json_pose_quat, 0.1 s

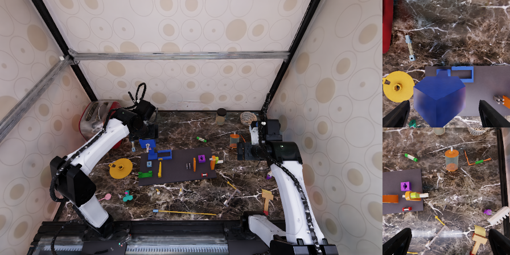R 250 -309 268, 52 0 -85, 0 -100 0, 95. L 367 154 224, 40 3 -92, 8 -100 0, 86. Camera -127 -56 885, 64 -1 -77, -1 -100 0
{"right": {"position": [0.250, -0.309, 0.268], "rotation": [0.001, -0.963, 0.002, -0.269], "gripper": 0.095}, "left": {"position": [0.367, 0.154, 0.224], "rotation": [0.006, -0.978, -0.041, -0.205], "gripper": 0.086}}

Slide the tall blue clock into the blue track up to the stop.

{"right": {"position": [0.250, -0.309, 0.267]}, "left": {"position": [0.360, 0.158, 0.227], "rotation": [0.013, -0.980, -0.049, -0.192], "gripper": 0.087}}
